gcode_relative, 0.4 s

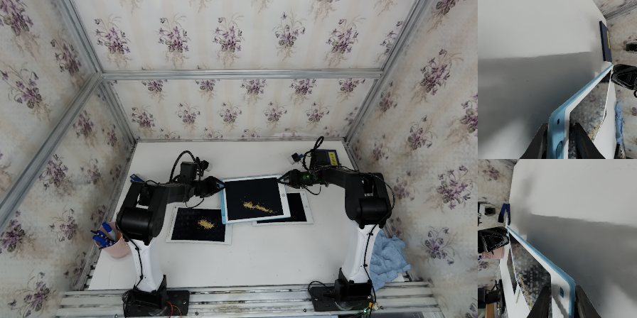R 443 -158 54, 24 82 -52, 28 -57 -78, 23. L 419 99 53, 36 -78 -52, -16 -60 79, 23. Camera -129 56 882, 65 -3 -76, -3 -100 2

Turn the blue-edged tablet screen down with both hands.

T1 G91 G1 X1.2 Y-0.9 Z-1.1 A0.2 B0.1 C0.0 S23.0
T2 G91 G1 X1.8 Y1.1 Z-1.6 A-0.1 B-0.1 C0.1 S23.1
